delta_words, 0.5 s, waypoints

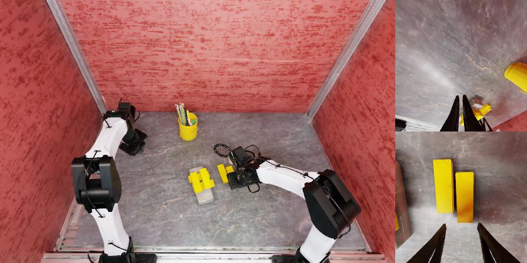R 177 851 413, -10 96 26, 95 1 30, 51. L -235 759 509, 11 99 13, 55 -17 81, 4. Camera 888, 1 78 63, 100 -1 0

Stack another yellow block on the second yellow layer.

R right 3 down 18 away 11 tipaway 1 tipright 1 open 1 L right 0 close 1
